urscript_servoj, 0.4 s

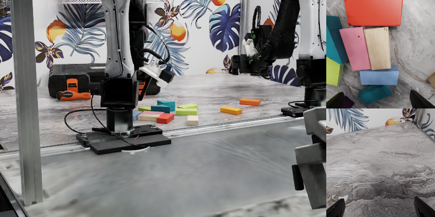R joints -1 96 23 49 6 9, 396 -333 67, 90 -13 -42, -18 -98 -10, 91. L joints -34 81 47 -54 -1 103, 186 186 55, 2 0 -100, -69 72 -2, 85. Camera -1104 759 360, 87 -45 -23, -46 -89 0
servoj([-0.0215, 1.6816, 0.4038, 0.8578, 0.1007, 0.1538]) # right
rq_move(0) # right
servoj([-0.5918, 1.4081, 0.8158, -0.9490, -0.0136, 1.7978]) # left
rq_move(16) # left

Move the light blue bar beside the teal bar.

servoj([-0.5855, 1.4197, 0.8078, -0.9626, -0.0014, 1.8131]) # left
rq_move(18) # left
